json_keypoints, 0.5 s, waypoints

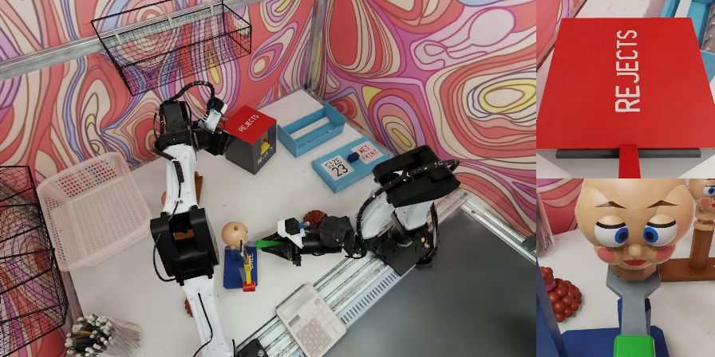R 186 64 109, 58 81 -11, 81 -59 -3, 20. L 515 -15 207, 28 -80 -53, -94 -33 0, 59. Camera -49 218 805, 48 -33 -81, -59 -81 -1
{"right": {"points": [116.5, -32.5, 121.8, 170.3, 75.8, 109.3, 202.2, 52.6, 108.1]}, "left": {"points": [481.1, 80.4, 270.7, 477.4, -28.3, 206.6, 551.8, -2.5, 206.9]}}

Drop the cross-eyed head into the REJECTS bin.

{"right": {"points": [115.6, -33.7, 133.0, 177.6, 69.2, 125.4, 193.8, 57.5, 124.8]}, "left": {"points": [481.1, 80.4, 270.7, 477.0, -28.5, 206.6, 552.3, -2.3, 206.9]}}
